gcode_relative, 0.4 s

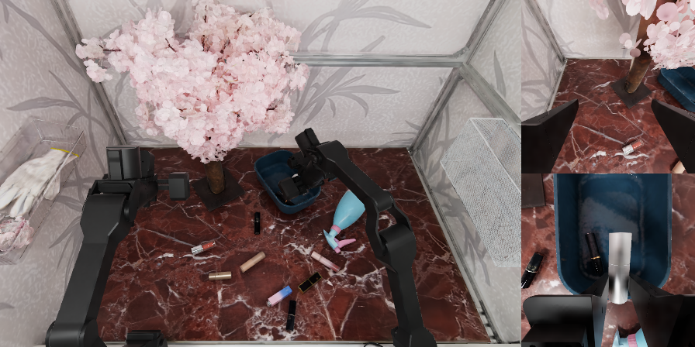R 476 -85 98, 27 15 -95, 48 -88 0, 19. L 353 306 290, 78 0 -62, 1 -100 2, 86. Camera -113 56 874, 64 -1 -77, 0 -100 1

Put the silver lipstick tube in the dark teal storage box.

T1 G91 G1 X2.6 Y0.8 Z-15.6 A-0.1 B0.0 C0.0 S11.7
